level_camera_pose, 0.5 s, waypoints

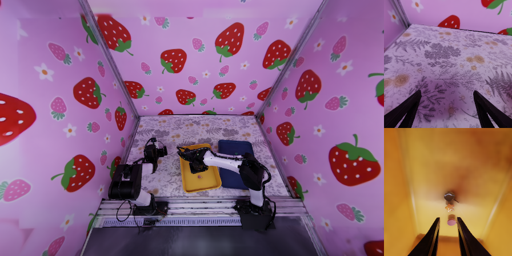R 32 834 318, -4 99 11, 97 1 24, 32. L -249 825 485, -2 51 86, 100 -7 6, 93. Camera 889, 0 78 63, 100 0 0
R508709329496599511597501524032 L438706371498551586600493506093

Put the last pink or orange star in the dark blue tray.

R509717331498599510598500522032
